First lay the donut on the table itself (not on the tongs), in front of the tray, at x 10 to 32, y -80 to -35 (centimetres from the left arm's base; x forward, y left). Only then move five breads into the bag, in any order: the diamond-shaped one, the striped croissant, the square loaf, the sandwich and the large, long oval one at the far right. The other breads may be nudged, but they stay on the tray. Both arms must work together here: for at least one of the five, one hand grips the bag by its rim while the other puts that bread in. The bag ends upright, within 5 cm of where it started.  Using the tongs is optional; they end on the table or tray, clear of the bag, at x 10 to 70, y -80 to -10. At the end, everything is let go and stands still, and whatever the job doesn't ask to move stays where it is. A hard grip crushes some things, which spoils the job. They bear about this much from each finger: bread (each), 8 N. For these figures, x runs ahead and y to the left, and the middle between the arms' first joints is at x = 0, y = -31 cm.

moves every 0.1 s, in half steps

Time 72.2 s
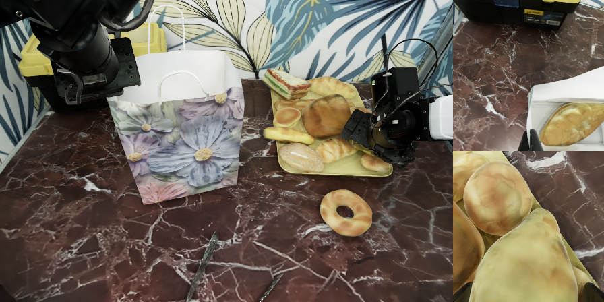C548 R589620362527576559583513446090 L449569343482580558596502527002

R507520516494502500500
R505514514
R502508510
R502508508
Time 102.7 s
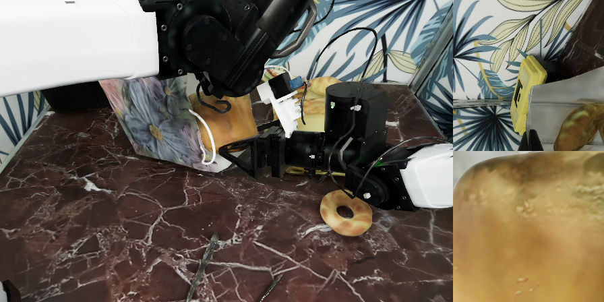C548 R499588335410524537544539581085 L490549357475534591526592472002

R456512542500500498500
R464510536500500498500
R469504531
R479498523
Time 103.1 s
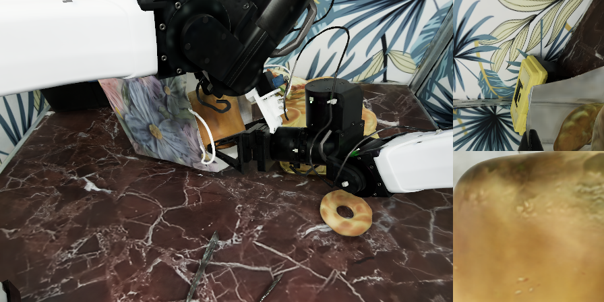C548 R495591338410526535543540581085 L490549357475534591527592472002

R485498519
R489498517
R491498516
R489498517
R491498516
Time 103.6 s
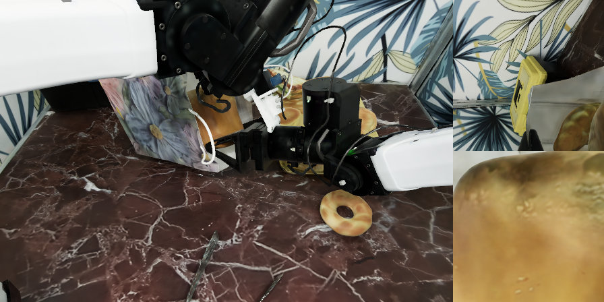C548 R494591339410526535543540581085 L490549357476535591527592472002

R493498514
R496498508
R498498504
hold
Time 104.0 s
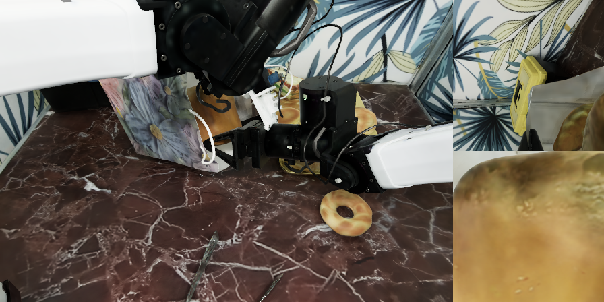C548 R493590340410525536544539581085 L490549357476535591527592472002

hold
hold
R500500500500498500514
R500500500500498500508
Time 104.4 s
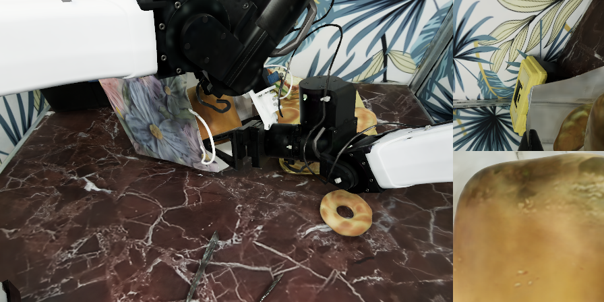C548 R493590340410525536543539581091 L490549358476535591527592472002

hold
R502504502
R502506500
R502506500
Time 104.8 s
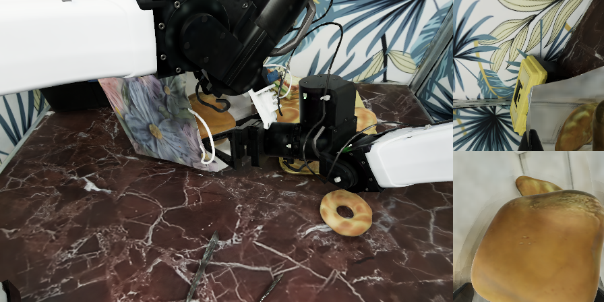C548 R493589340410524536543539582093 L490549358475535591527592472002

R502506500
R502506500
R516500491500502498500
R527494483500504500500
R546484466502506502500
R564474451506508504500
R574466451510510504500
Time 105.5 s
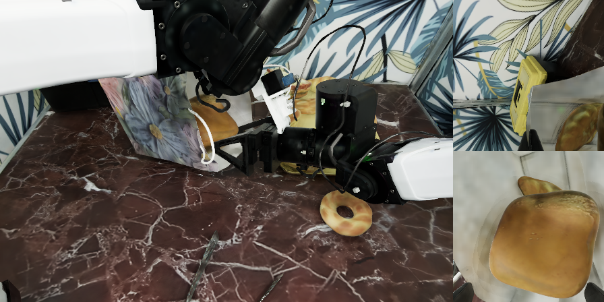C548 R499587336411522539545538581093 L490549358476535591527592472002

R576468454510512506500
R585488482506522498500
R596510508502532490500
R606530547497544480495 L496494500500500498498
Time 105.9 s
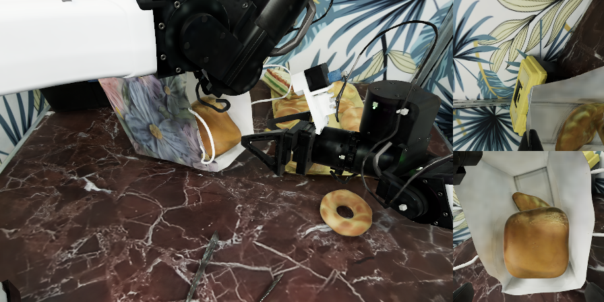C548 R513580336416518551554534577092 L490549358476535591527592472002

R615546571493552470495 L492488502498500496498
R616558589488554461495 L484478505494500490498
R615554599488554455495 L478466507491498486498
R607546609488548449495 L467460512487496479498
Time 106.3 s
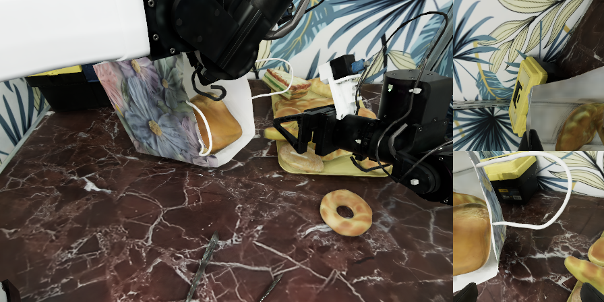C548 R531586352437532570577525558085 L489545359477538590530590470002

R603548609485544443495 L458462510483494475498
R595552606483538435495 L448470508477492469498
R587554602481532431495 L442478507472490465498
R573556599480524425495 L434494503466482456498
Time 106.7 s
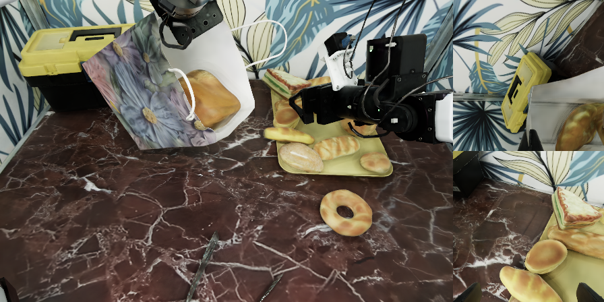C548 R545591373463550578591503541079 L479535361480547586547582466002

R563556595478520423495 L428512499462474448498
R542556590478512421500 L427540489459466440498
R528554585478508419500 L433568481457458438498
R508554576480502419500 L442588469461452436498
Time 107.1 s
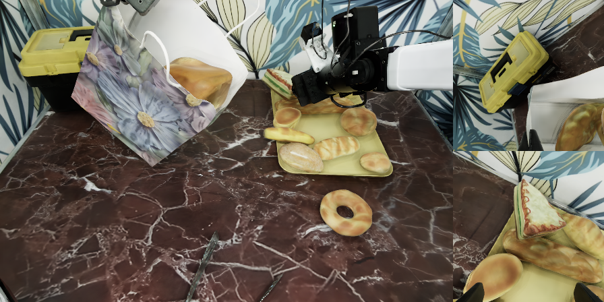C548 R551596390486562578591477535075 L465534361481561577570563467002

R491556570480496419500 L448586460467446431498
R479558563482496419500 L458584452479440431498
R475556561484496419500 L461580446487436431498
R472556551488500420500 L471576445497436434498
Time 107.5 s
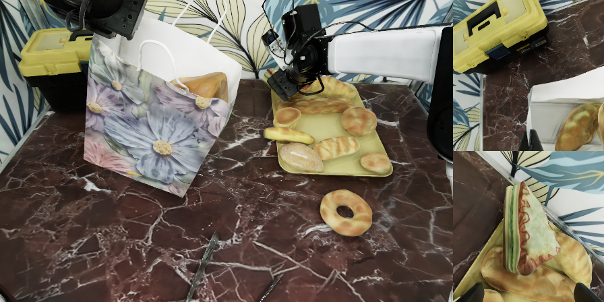C548 R545603407509565575573444539075 L453549352480577561593535486002

R472556545490502420500 L482572455503436438498
R483550531491506430500 L493570470507442446498
R493544520493508438500 L501568482510446451498
R510532506494510452500 L508562492510456459498
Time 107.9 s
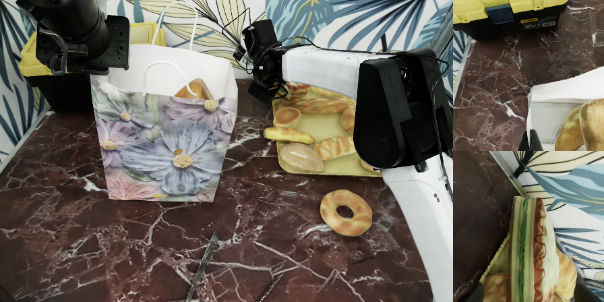C548 R539610416528560575554426540075 L448560343480580556598517511002

R516520499494510462500 L512556497510464465498
R518510493495508474500 L514540503511474473498
R514506489495506482500 L512534505507480480498
R507508486495504488500 L514528507505486486498
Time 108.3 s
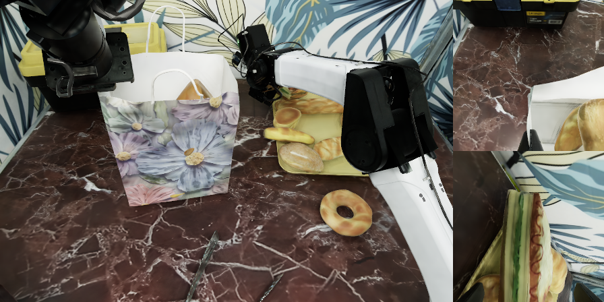C548 R541610417535557575548421538075 L448565342480580557597508523002

R503510486494502490500 L512524505503490488498
R501510486494502492500 L512520503502494490498
R501510486494500492500 L510518502502496492498
R499510488496500494500 L510516502500496494498
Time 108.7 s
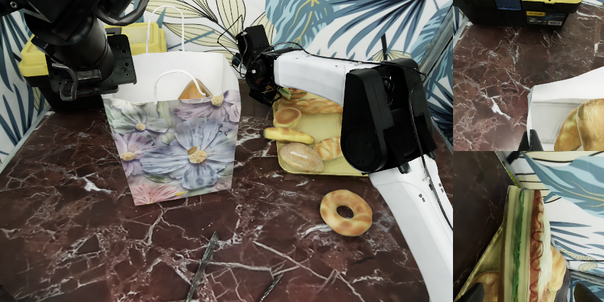C548 R541610416537556574546420538075 L448567343481580557597505525002

R502508492 L510516502500496494498
R504510494 L510514502500496494498
R504508496 L510514502500496494498
R504504498 L510514502
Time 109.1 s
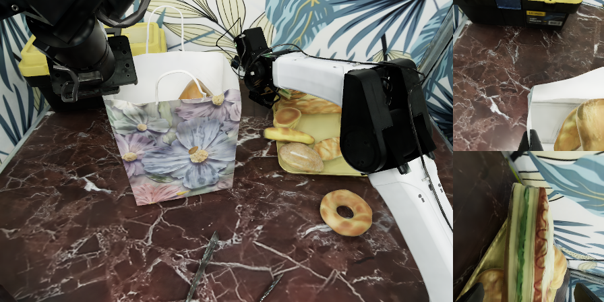C548 R541611415538557573545419539075 L448567343481579558596504527002

L508510500
L506508500
L504506500
R500496502 L502506500
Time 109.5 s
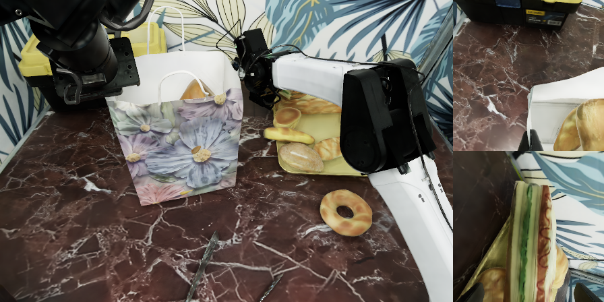C548 R541612415538557573544420540075 L449568343481579558596502528002

R500496502 L502504500
R500496502 L502504500
R500496502
R500496502
R500496502
R500496502
R500496502
R500496502
R500496502
R500496502
R500496502
R500496502
R500496502
hold
R507504512502502500500
R513512521502504502500
R517516529504506502500
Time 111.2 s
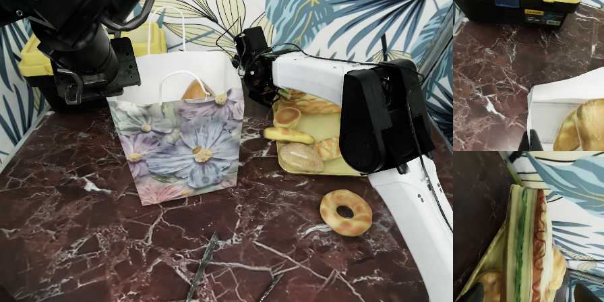C548 R541610416538556574545419538075 L449568343482580558596502528002

R521530531502506500500
R525546525498506498500
R523548523498506498500
R517540519
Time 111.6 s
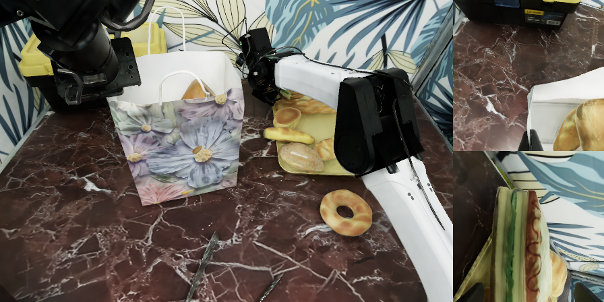C548 R545613421540554574547419534075 L449568343482580558596502528002

R513532517500504500500
R509524512
R506522506
R504524502
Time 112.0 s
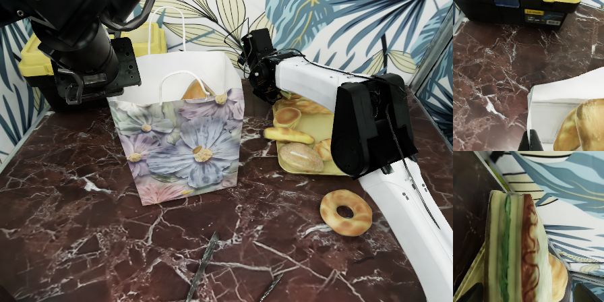C548 R546614423540553574548419533075 L449568343482580558596502528002

R504526498
R504526498
R504526498
R504524498
R504518498
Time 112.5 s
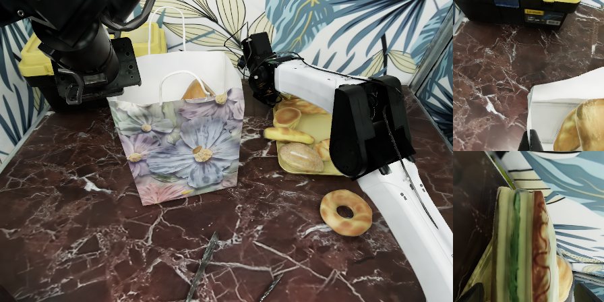C548 R546617423540554573547419534075 L449568343482580558596502528002

R502506500
R502496500
R500494500
hold
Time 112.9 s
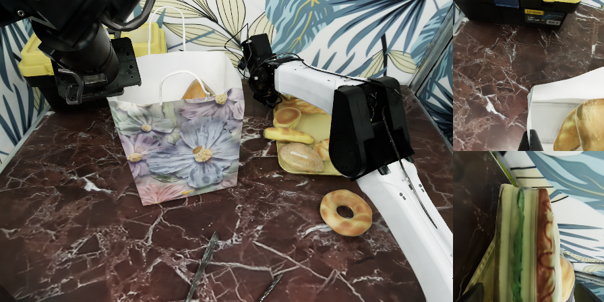C548 R546617423541555573547419534075 L449568343482580558596502528002

hold
R506496504
R512496505502502500500
R515500511504504502500
R517502517504504502500
R513504519506504502500
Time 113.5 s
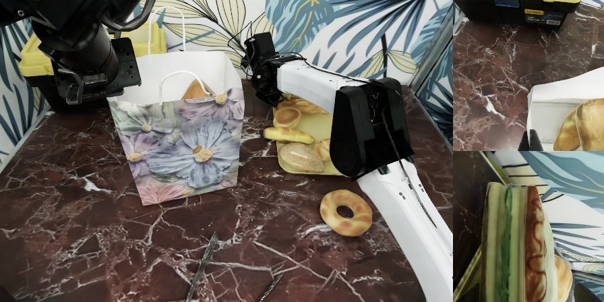C548 R548616425542554574549419532075 L449569343482580558596502528002

R511510516
R506512508
R502508504
R500504502
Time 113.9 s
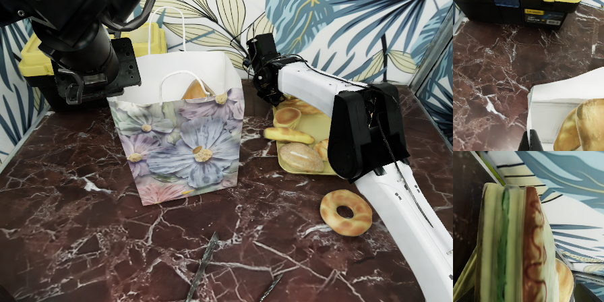C548 R550617426542553574549418531075 L449569343482580558596502528002

hold
hold
R498504500
R500504500
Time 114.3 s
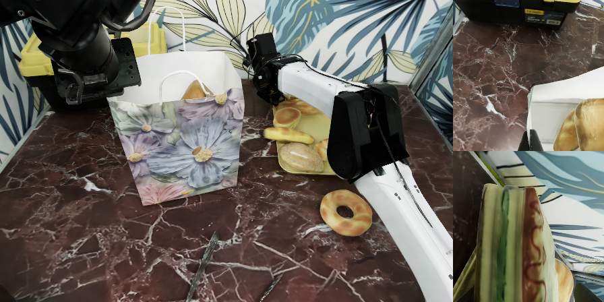C548 R549617426542553574549418530075 L449569343482580558596502528002

hold
hold
hold
hold
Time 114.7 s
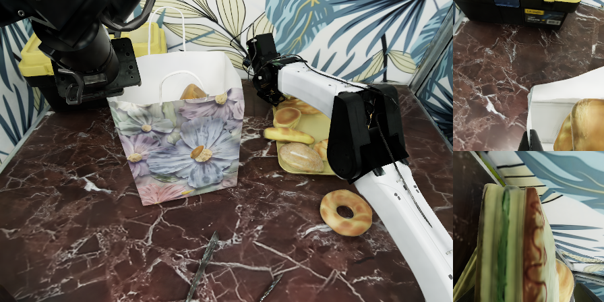C548 R549618426542553574549418530075 L449569343482580558596502528002

hold
hold
hold
hold
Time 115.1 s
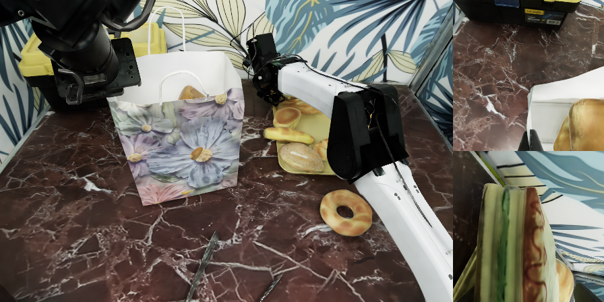C548 R549618426542553574549418530075 L449569343482580558596502528002

hold
hold
hold
hold
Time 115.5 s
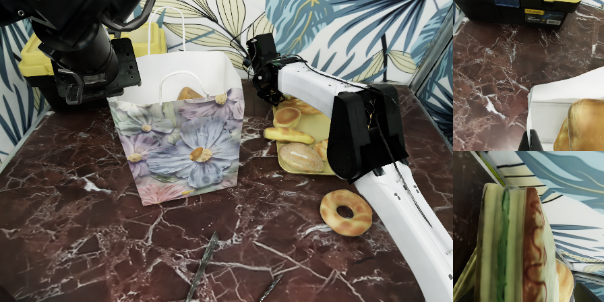C548 R550618426542553574549418531075 L449569343482580558596502528002

hold
hold
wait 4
R496500500500500498495
R494500500500498494495
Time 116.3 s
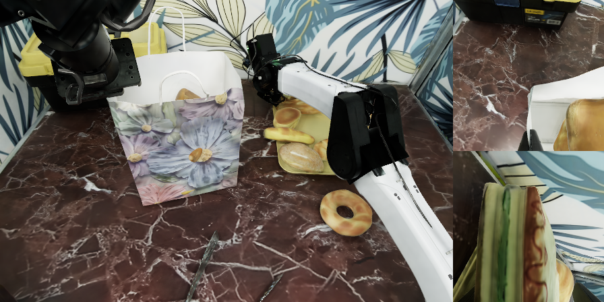C548 R550618426542553574549418531072 L449569343482580558596502528002

R492498500501496486495
R494494502501494480495
R494494502503492476495
R490492502503492474495
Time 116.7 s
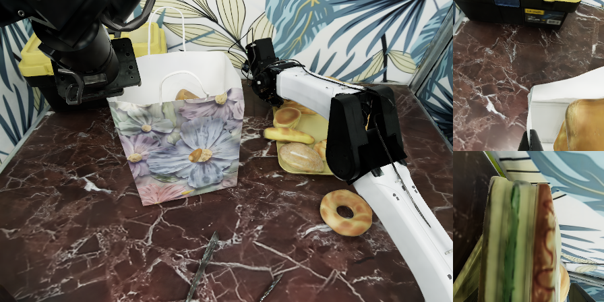C548 R550619426546549574540414532066 L449569343482580558596502528002

R488488503503492478495
R490482502501492484495
R494486502502494490495
R494484500504496494495
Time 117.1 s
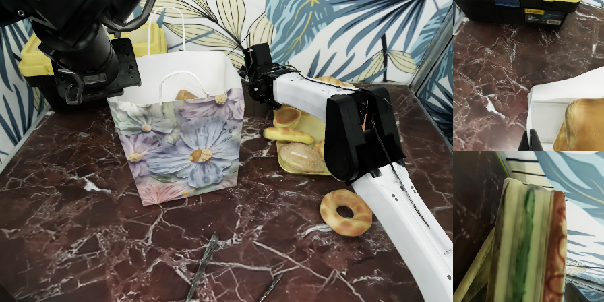C548 R550619427547546575531411534059 L449569343482580558596502528002

R494482500504498498495
R494482500502498500495
R492480498502498500495
R492480498
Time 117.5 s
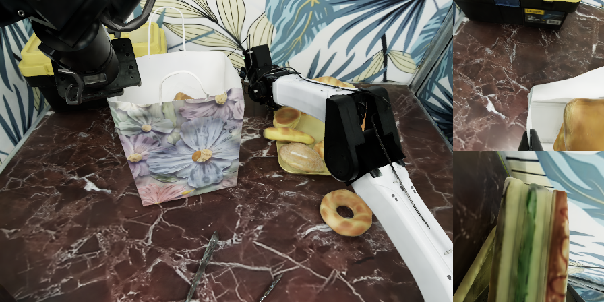C548 R550620427548545576530411534053 L449569343482580558596502527002

R494482500
R494480500
R494482500
R494482500
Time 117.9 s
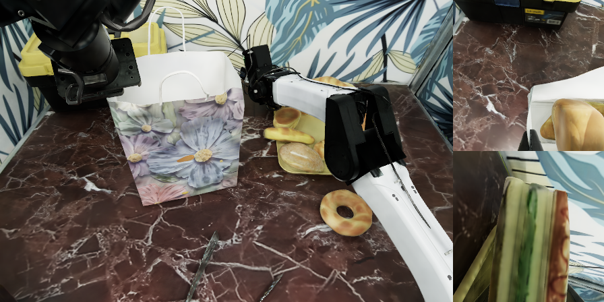C548 R550619427548545576530411534052 L449569343482580558596502527002

R494484500
R496486502
R500490502
R502492502
